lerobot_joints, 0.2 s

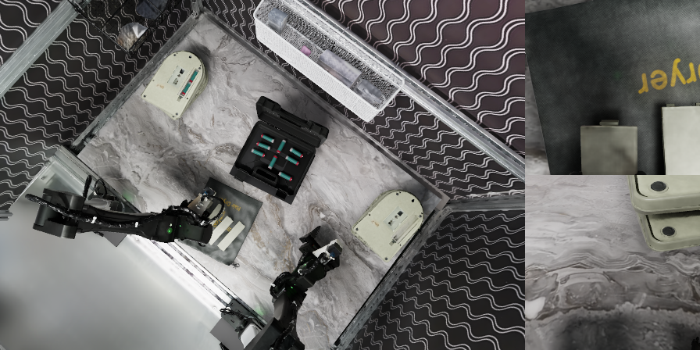R joints -2 97 22 46 2 8, 384 -323 35, 87 -7 -50, -14 -99 -10, 93. L joints -63 93 49 -33 -22 -61, 198 67 28, 43 1 -90, 3 -100 0, 28. Camera 309 -103 1096, 10 8 -99, 64 -77 0
{"right_j1.pos": -2.2, "right_j2.pos": 97.2, "right_j3.pos": 21.9, "right_j4.pos": 45.9, "right_j5.pos": 2.3, "right_j6.pos": 8.1, "right_grip.pos": 100, "left_j1.pos": -62.8, "left_j2.pos": 93.5, "left_j3.pos": 48.8, "left_j4.pos": -32.7, "left_j5.pos": -22.3, "left_j6.pos": -61.3, "left_grip.pos": 30}

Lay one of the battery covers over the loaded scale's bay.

{"right_j1.pos": -2.2, "right_j2.pos": 97.2, "right_j3.pos": 21.9, "right_j4.pos": 45.9, "right_j5.pos": 2.3, "right_j6.pos": 8.1, "right_grip.pos": 100, "left_j1.pos": -62.8, "left_j2.pos": 93.5, "left_j3.pos": 48.8, "left_j4.pos": -32.7, "left_j5.pos": -22.3, "left_j6.pos": -61.3, "left_grip.pos": 24}
